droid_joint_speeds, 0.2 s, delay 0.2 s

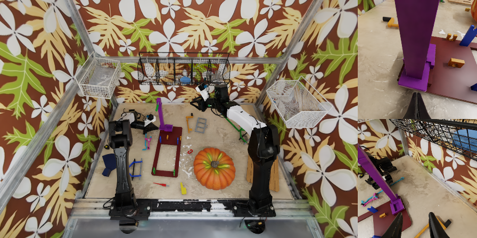R joints 18 120 102 -10 -38 -10, 526 -23 244, 46 80 -38, 83 -54 -14, 35. L joints 8 149 113 -58 65 92, 485 221 25, 8 -90 -43, -99 -12 5, 0. Camera -118 66 881, 63 0 -78, 0 -100 0

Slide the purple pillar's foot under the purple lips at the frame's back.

[0.00, 0.00, 0.00, 0.00, 0.00, 0.00, 0.61, 0.00, 0.00, -0.02, 0.02, -0.01, -0.02, 1.00]
